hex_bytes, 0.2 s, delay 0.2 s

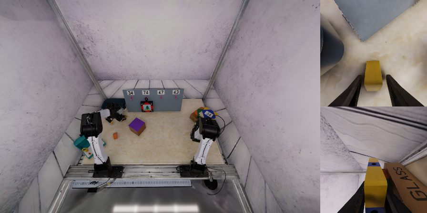R 430 782 527, 78 4 62, -3 100 -3, 31. L -378 872 619, 31 86 41, 81 -1 -59, 50. Camera 893, 0 75 66, 100 0 0

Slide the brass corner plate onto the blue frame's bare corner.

800800800800800800FFF7FE7FD8048008008006DC
